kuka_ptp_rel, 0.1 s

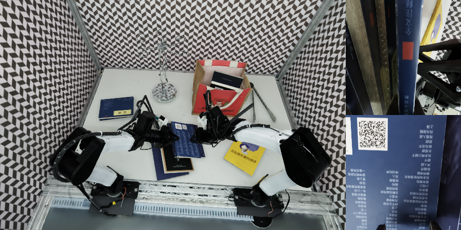R joints 40 88 47 -21 -20 35, 227 -38 66, 12 54 -83, 20 -83 -51, 35. L joints -30 79 24 15 40 -62, 218 52 84, 17 -85 -49, 13 -47 87, 9. Camera -170 45 867, 55 3 -83, 6 -100 0

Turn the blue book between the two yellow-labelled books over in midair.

R: PTP_REL {A1 -3.28, A2 -3.32, A3 -0.54, A4 -2.51, A5 0.79, A6 -1.34}
R: GRIP(34.5)
L: PTP_REL {A1 0.59, A2 -3.24, A3 0.28, A4 -0.17, A5 -0.14, A6 -2.19}
L: GRIP(0.0)
